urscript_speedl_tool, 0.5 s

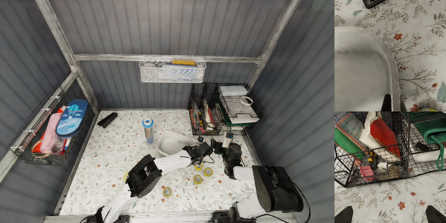R 345 777 454, 0 38 92, 99 15 -6, 90. L 181 825 391, 18 82 54, 90 8 -43, 4. Camera 871, 1 74 67, 100 -2 0

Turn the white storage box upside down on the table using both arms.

speedl(in_tool([-0.013, -0.040, -0.057, 0.10, 0.00, 0.14]), a=5) # right
rq_move(0) # right
speedl(in_tool([0.028, 0.007, -0.089, 0.03, 0.02, -0.15]), a=5) # left
rq_move(255) # left
